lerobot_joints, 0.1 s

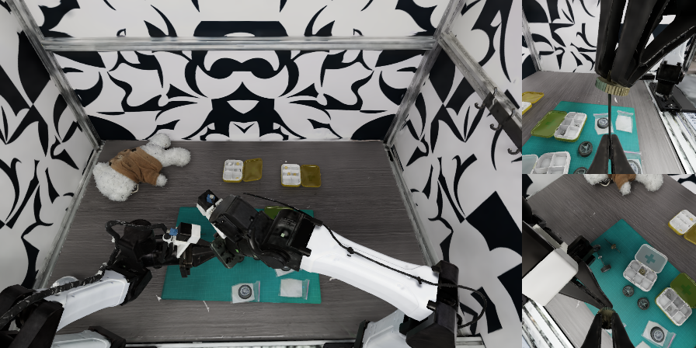R joints 64 86 85 -51 10 13, 207 38 261, 43 47 -77, 73 -69 -1, 7. L joints -22 75 20 48 61 6, 211 51 187, 8 -99 -8, -100 -9 2, 1. Camera -109 -33 892, 62 -3 -79, -2 -100 2
{"right_j1.pos": 63.7, "right_j2.pos": 85.7, "right_j3.pos": 85.5, "right_j4.pos": -50.8, "right_j5.pos": 10.2, "right_j6.pos": 13.1, "right_grip.pos": 8, "left_j1.pos": -21.9, "left_j2.pos": 75.0, "left_j3.pos": 20.0, "left_j4.pos": 48.5, "left_j5.pos": 60.6, "left_j6.pos": 6.1, "left_grip.pos": 1}

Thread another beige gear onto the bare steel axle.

{"right_j1.pos": 63.7, "right_j2.pos": 86.0, "right_j3.pos": 85.7, "right_j4.pos": -51.5, "right_j5.pos": 10.3, "right_j6.pos": 12.8, "right_grip.pos": 0, "left_j1.pos": -22.9, "left_j2.pos": 74.6, "left_j3.pos": 19.6, "left_j4.pos": 49.3, "left_j5.pos": 60.0, "left_j6.pos": 5.9, "left_grip.pos": 0}
